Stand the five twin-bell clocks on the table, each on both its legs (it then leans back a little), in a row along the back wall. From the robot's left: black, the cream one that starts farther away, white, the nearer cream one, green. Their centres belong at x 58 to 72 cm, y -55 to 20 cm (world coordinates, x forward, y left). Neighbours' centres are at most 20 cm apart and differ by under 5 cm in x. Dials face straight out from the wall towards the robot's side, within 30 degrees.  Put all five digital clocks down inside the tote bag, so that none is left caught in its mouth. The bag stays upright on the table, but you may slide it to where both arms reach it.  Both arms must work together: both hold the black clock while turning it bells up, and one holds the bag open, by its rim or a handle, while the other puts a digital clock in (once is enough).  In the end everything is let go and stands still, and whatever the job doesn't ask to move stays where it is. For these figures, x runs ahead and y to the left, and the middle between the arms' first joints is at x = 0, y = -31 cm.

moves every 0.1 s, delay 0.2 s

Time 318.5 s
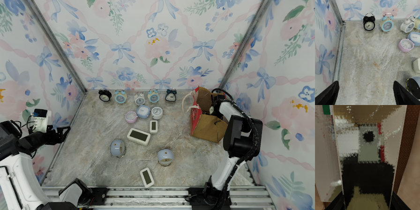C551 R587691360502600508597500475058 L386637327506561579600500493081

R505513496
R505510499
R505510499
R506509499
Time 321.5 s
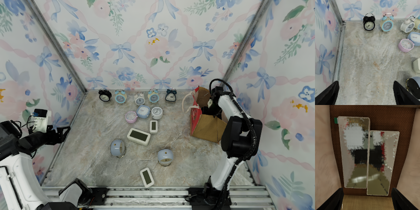C551 R581676365502599512597501478071 L386637327506561579600500493081

R501412493517503493500
R503414493518503493500
R499420495517502494500
R494425497516501494500
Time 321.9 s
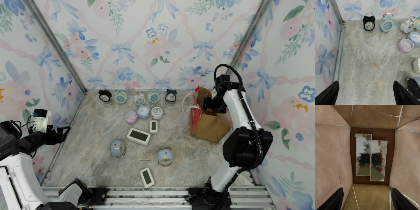C551 R579652366506596527597501477071 L386637327506561579600500493081

R481441501512500496505
R471456504509499498505
R473473504505499499500
R472488507502500500500
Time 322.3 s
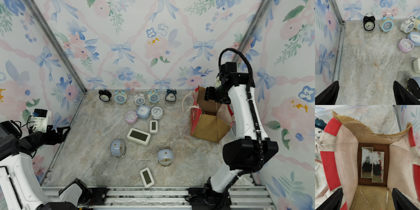C551 R574631368508590542598501479074 L386637327506561579600500493081

R471495509500500501500
R466495511501500501500
R476492507
R476489504504501501500
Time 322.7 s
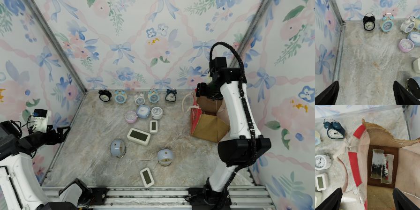C551 R562628371504590544599504484076 L386637327506561579600500493081

R473486503505501501500
R466483506506500502500
R473486506505500501500
R474487503505500502500
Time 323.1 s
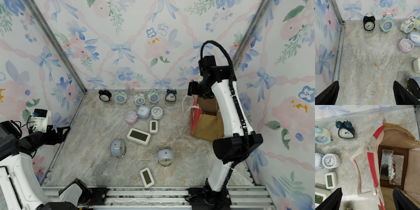C551 R551628373500590544599506487076 L386637327506561579600500493081

R473487501505501502500
R466484501506500503500
R472485502506500502500
R473486500506500502500
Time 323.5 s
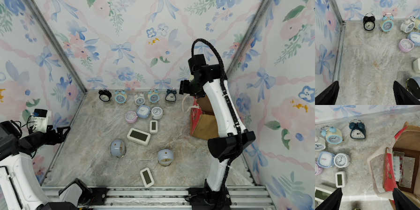C551 R540626374495588546599510491076 L386637327506561579600500493081

R473488499505501503500
R467485499506500503500
R473486500506500503500
R474494499504501502500
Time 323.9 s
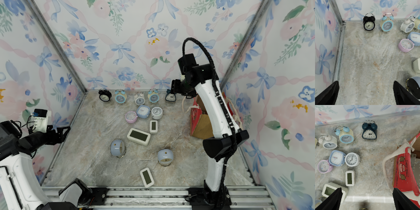C551 R528624374490587548599514496076 L386637327506561579600500493081

R475502499502501501500
R475504501
R474515503499501500500
R477524505498501499500
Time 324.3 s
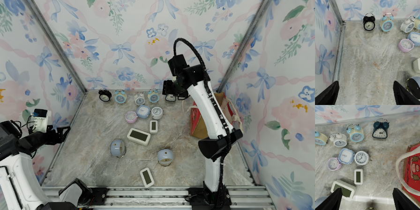C551 R518624372486586548599516499076 L386637327506561579600500493081

R481530507496502498500
R481534506496501497500
R481533506496501497500
R482534503496501496500
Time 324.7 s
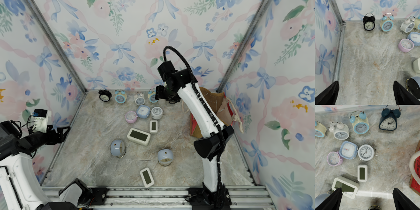C551 R510634370487590541599515500076 L386637327506561579600500493081

R488521505499502498500
R489523503499502497500
R489526501498501497500
R487533499497501496500
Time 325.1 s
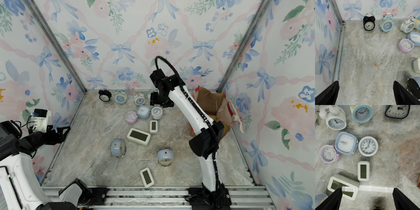C551 R504646369489594533599511501076 L386637327506561579600500493081

R489526501498501496500
R490528499497501496500
R490528498498501496500
R490533494496501495500
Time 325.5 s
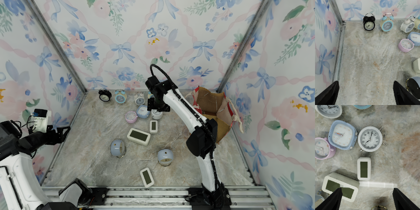C551 R500656367493596526600507501076 L386637327506561579600500493081

R492526496498501496500
R492528496498501496500
R494530495498501496500
R493531495498501496500
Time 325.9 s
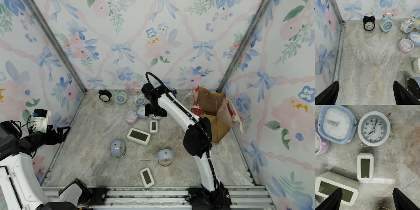C551 R497666364496598519600503502076 L386637327506561579600500493081

R494527497498500496500
R496523499500501497500
R498518500501501498500
R499516500
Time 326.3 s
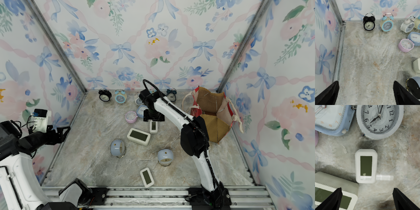C551 R495676361500599514600500503076 L386637327506561579600500493081

R498512501502501499500
R497510502
R498508502502501499500
R499506502
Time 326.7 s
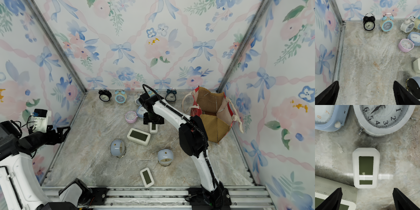C551 R495682359501599512600499502076 L386637327506561579600500493081

R500506502
R501508502
R501510501
R501508502
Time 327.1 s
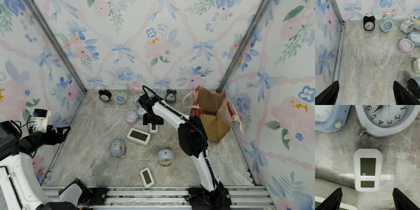C551 R494684359501599512600499502076 L386637327506561579600500493081

R500505502
R500502503
R500501502
R501501502
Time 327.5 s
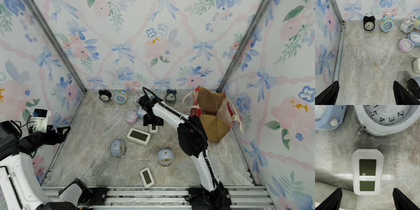C551 R494686359501599512600499502076 L386637327506561579600500493081

R501501501
R501501501
R502501501
R502501502
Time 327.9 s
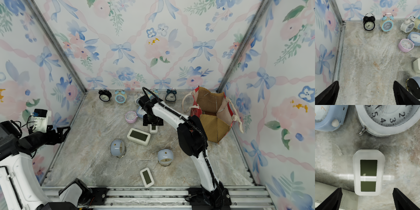C551 R494686359501599513600499502076 L386637327506561579600500493081

R502500501
R502500501
hold
hold
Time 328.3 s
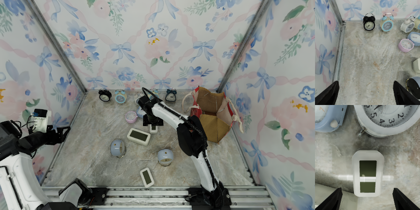C551 R494686360502599513600498502076 L386637327506561579600500493081

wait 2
R500502501
R500505501
R500513501
R500518501
R499517502
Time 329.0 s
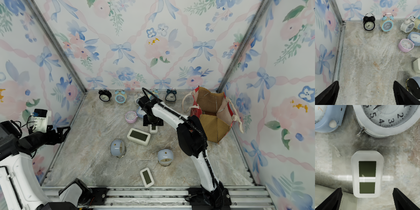C551 R494687360502599514600498502076 L386637327506561579600500493081

R498514503
R498511504
R498510503
R499510503
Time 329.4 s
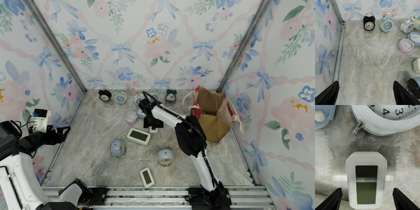C551 R495693359503599513600497502076 L386637327506561579600500493081

R499510502
R499510502
R499510502
R499508502
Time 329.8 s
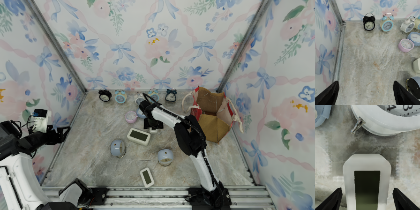C551 R495696359503599513600497502076 L386637327506561579600500493081

R499505502
R499502502
hold
hold
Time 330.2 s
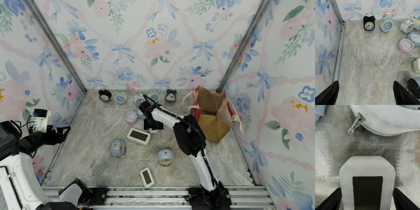C551 R494698359502599513600497502076 L386637327506561579600500493081

hold
R500500501500501500460
R500500501500501500460
R500499501500501500472
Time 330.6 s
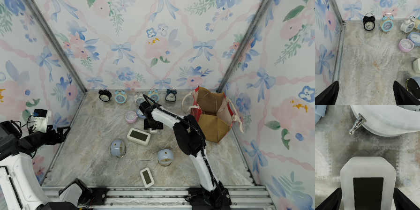C551 R494698360502599514600497502067 L386637327506561579600500493081

R500499501500500500479
R500499501500500500479
R500499501500500500479
R500495501
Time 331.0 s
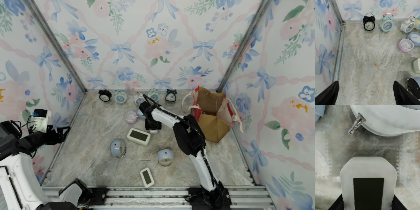C551 R494698360502599513600497501052 L386637327506561579600500493081

R500491501
R500478500
R500467500
R502452499
R506442496
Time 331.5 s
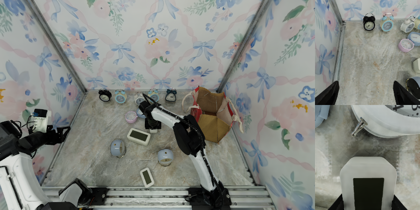C551 R494696360502599513600497501052 L386637327506561579600500493081

R517436489501501500490
R527431481
R539428472502501501490
R533441479503501502490
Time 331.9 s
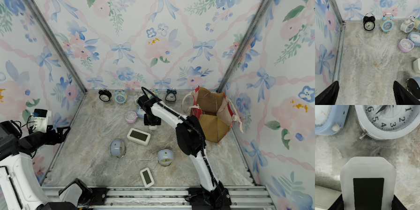C551 R494685360503599513600497501052 L386637327506561579600500493081

R539447475503501501490
R542455470502500501490
R550457461502500500490
R548457461503500501490
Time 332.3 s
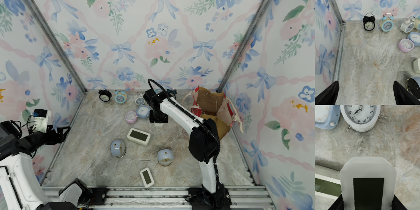C551 R504669354502599515600498498052 L386637327506561579600500493081

R541459464505500502490
R536467467505499502490
R526479475503498501490
R526483475502499501490
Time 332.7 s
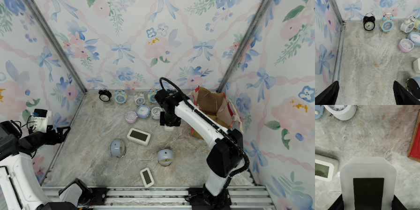C551 R518658343502599516600499496052 L386637327506561579600500493081

R528484472503499501490
R533484465503499501490
R526483472504499502490
R527481475505499502490
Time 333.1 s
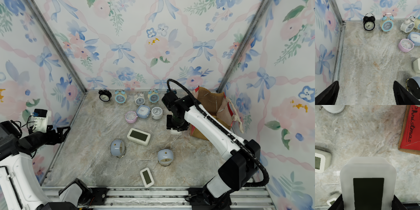C551 R526655336502599516600499495052 L386637327506561579600500493081

R529483476505500501490
R534485473504500501490
R543474474506502501490
R550466478508503500490
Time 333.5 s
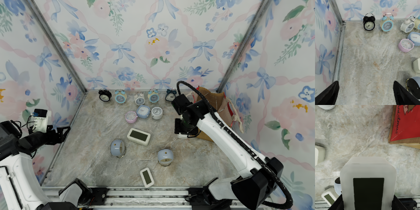C551 R534651329501598520600500493052 L386637327506561579600500493081

R554460482510504499490
R553457484511503498490
R545456498511502498490
R537459510510501498490
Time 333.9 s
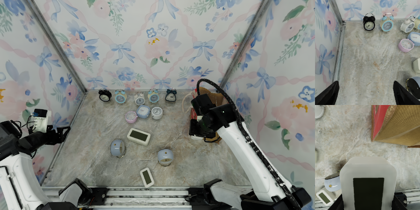C551 R551642324503597526599501483052 L386637327506561579600500493081

R525469523508498498490
R515480532505496498490
R510486537504496499490
R505488526504496500490
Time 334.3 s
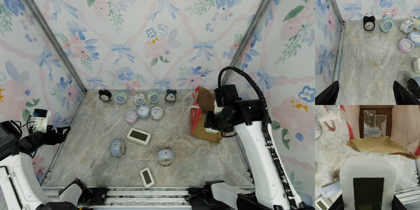C551 R564630329508594534597500476052 L386637327506561579600500493081

R507486528506497500490
R509485531507498500490
R513484539508499500490
R509488531507498500490
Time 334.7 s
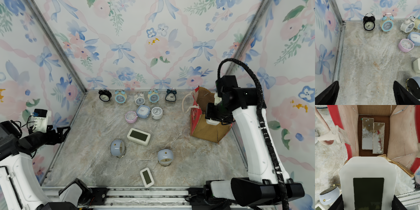C551 R567629339509594533597499477052 L386637327506561579600500493081

R511490531507498500490
R513489533508498499490
R517489540508498499490
R518500541506498499490
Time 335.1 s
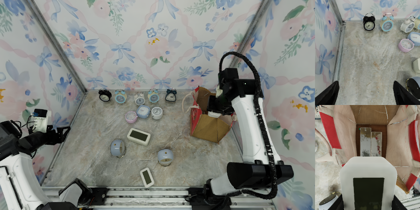C551 R572629349511594534597498475052 L386637327506561579600500493081

R517509538504498500490
R511520526500498501490
R505526518499497502490
R500518511500497502490
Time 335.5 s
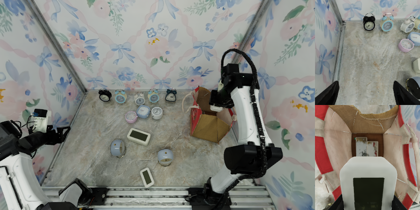C551 R578633360513594532596496473052 L386637327506561579600500493081

R498524506498497503490
R498529507497497504490
R499526505498498504490
R498531506497498504490
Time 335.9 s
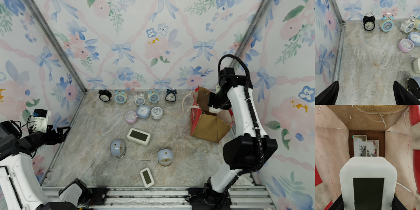C551 R579642362511596526596496473052 L386637327506561579600500493081

R498532506497498504490
R498526506498498503490
R498530506497498503490
R498533506497498503490
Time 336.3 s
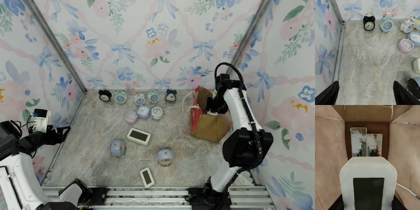C551 R579654362509598518596496474052 L386637327506561579600500493081

R498527505498498503490
R497531506497498504490
R496533507498498504490
R496528506499498503490
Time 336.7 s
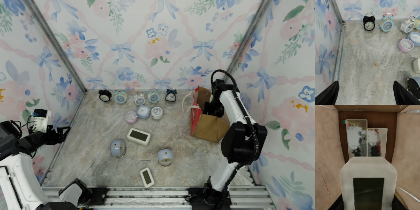C551 R579664362508599511596496474052 L386637327506561579600500493081

R495532506499498503490
R494531508500498503490
R494527508501498503490
R494525507501498503490
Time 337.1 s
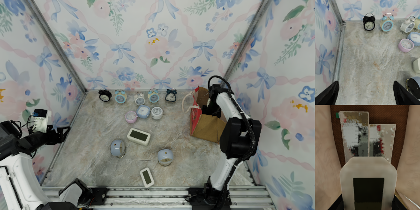C551 R579675363506600506597496474052 L386637327506561579600500493081

R494520507503499502490
R494517506503499502490
R494515505503499502490
R493513505502499502490
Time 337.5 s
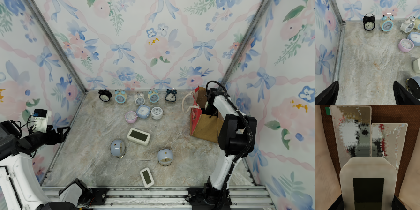C551 R579684364506600505597496474052 L386637327506561579600500493081

R493511504502499502490
R493509503502499502490
R493509502502498502490
R493507501502498502490
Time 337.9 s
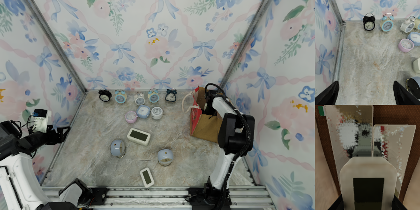C551 R579688365506600506596496474052 L386637327506561579600500493081

R493507501501498502490
R493506500
R493504500
R493503499
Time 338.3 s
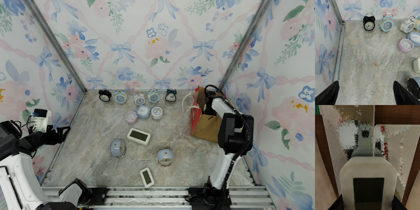C551 R579690366506600506597496474052 L386637327506561579600500493081

R493501500
R493501499
R493501499501499502516
R493501499501499502516
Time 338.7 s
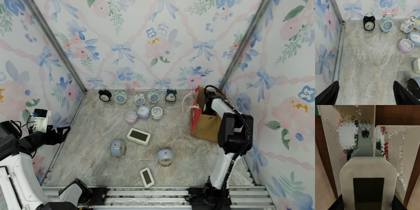C551 R579691366506600506597496474052 L386637327506561579600500493081

R494500499501499502514
R496498500
R498497501
R499496500
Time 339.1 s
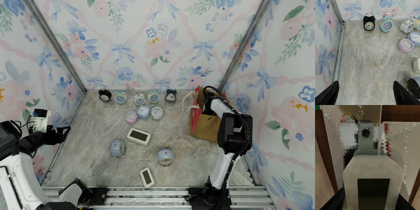C551 R578692365504600506597497475066 L386637327506561579600500493081

R500496500
R500496500
R500496500
R500496500
R500496500
R500496501
R500496501
R500498500
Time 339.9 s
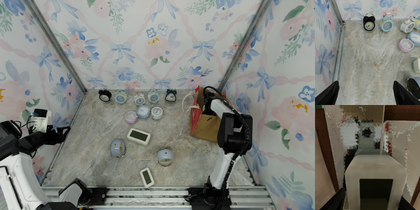C551 R577692365504600506597498475066 L386637327506561579600500493081

hold
hold
hold
hold
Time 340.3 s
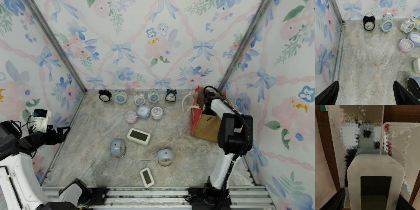C551 R577691366504600507597498475066 L386637327506561579600500493081

R501493499
R501486499
R503468497
R505450496502500500500
R507433495505500499500
R508425492507500498500
R507424490508499497500
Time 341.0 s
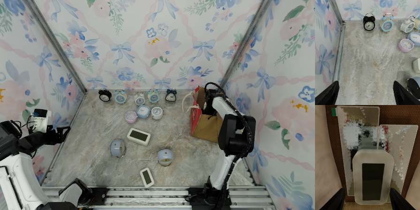C551 R577682366504600509597498475066 L386637327506561579600500493081

R507426489509499497500
R506429490510499496500
R505429492511500495500
R503431494512500495500
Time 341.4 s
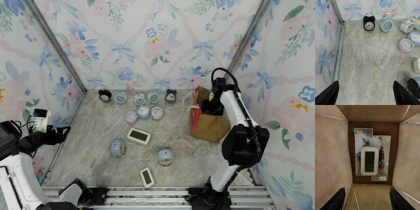C551 R577657365505597522597500475066 L386637327506561579600500493081

R500433495513499495500
R486446495510497497510
R472456497508495498510
R460473498505494500505
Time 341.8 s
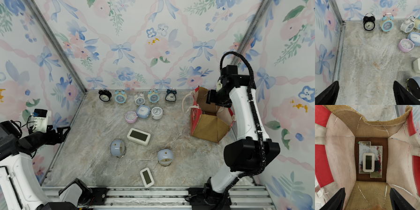C551 R577634364509592537597501476069 L386637327506561579600500493081

R459486498502494502500
R461493498501495503500
R475494500501498502500
R473492500502498502500
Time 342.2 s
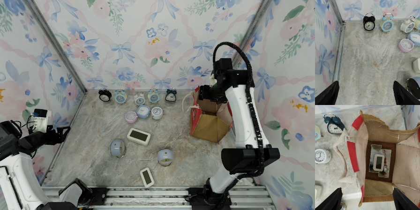C551 R563625363504590543599503485076 L386637327506561579600500493081

R469491499503497503500
R461491498503495503500
R471492500503497502500
R472494498502497503500
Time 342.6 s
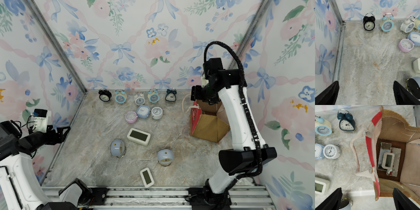C551 R552624361499590543599506491076 L386637327506561579600500493081

R471498497501497503500
R463502494500496503500
R460509492498495502500
R463517491496496502500
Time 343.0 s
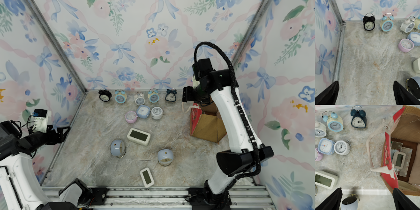C551 R541623359493590543600509497076 L386637327506561579600500493081

R466522492495497501500
R477516498497499501500
R477515498498498501500
R474517496497498501500
